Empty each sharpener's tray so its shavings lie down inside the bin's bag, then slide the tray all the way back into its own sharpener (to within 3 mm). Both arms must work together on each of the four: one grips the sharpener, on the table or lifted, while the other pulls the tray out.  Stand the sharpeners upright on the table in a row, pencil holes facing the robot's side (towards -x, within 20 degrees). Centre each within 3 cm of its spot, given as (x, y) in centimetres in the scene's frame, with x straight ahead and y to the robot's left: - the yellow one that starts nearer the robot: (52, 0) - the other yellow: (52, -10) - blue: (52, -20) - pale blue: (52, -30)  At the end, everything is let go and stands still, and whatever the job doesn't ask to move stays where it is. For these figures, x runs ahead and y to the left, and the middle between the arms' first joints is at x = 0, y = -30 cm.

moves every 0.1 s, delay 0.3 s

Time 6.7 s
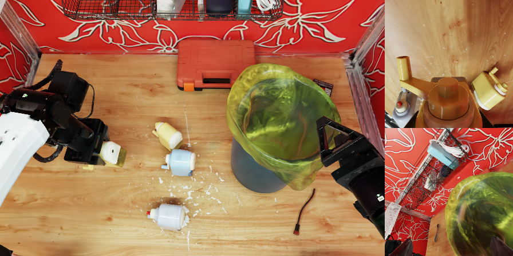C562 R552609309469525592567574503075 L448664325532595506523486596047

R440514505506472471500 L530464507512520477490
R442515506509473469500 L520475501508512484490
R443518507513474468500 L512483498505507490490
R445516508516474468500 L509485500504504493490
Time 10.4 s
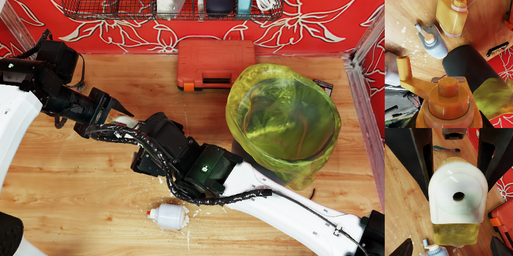C562 R471650325447561559541457581075 L462649331565576503544460580046

R499499504
R500499503
R501500503
R501501502
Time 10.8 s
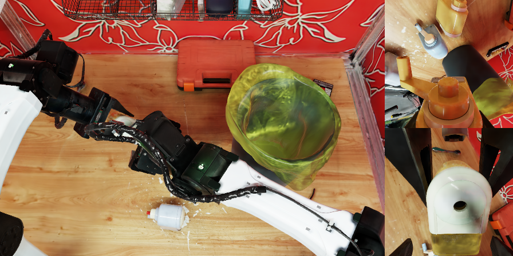C562 R470650326446560559541457581075 L462649331565576503544460580046

R501501502
R501501502
hold
hold
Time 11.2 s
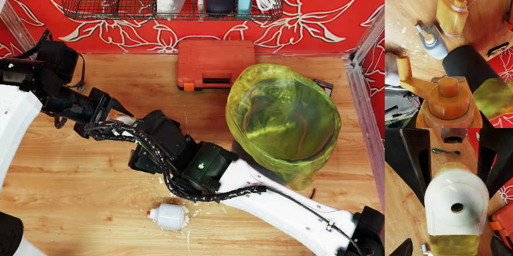C562 R470650326446560559541458581075 L462649331565576503544460580046

hold
hold
R500500500500501500460
R500500500500501500460
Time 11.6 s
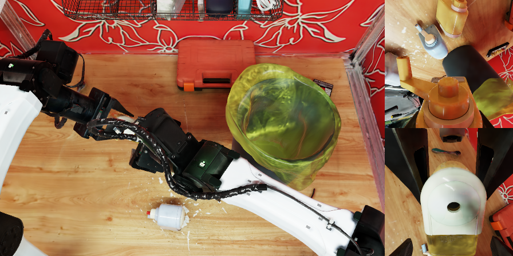C562 R470650326445560558541459581075 L462649331565576503544460580046

R500500500500501500460
R500501499500500499460
R500501499500500500460
R501501499500500500460
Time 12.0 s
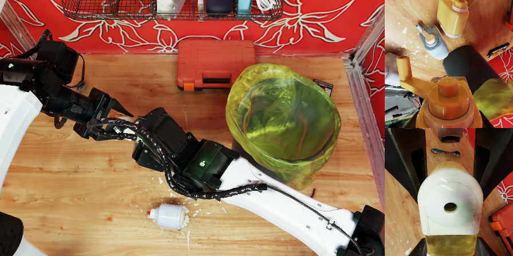C562 R470650327446560558541458581047 L462649331565576503544460580046

R502500498
R503499497
R507496494
R511492491
R516488486
R521483481
R525479476
R526478474
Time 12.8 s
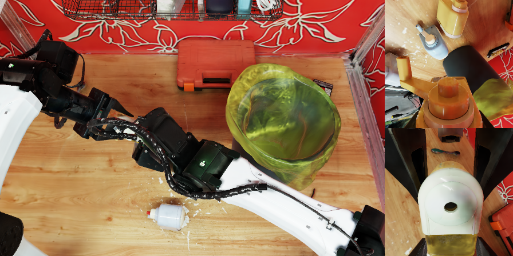C562 R471649326446560558541458581047 L462649331565576503544460580046

R527477473
R527477472
R537470478502504499490
R548464484504507498490
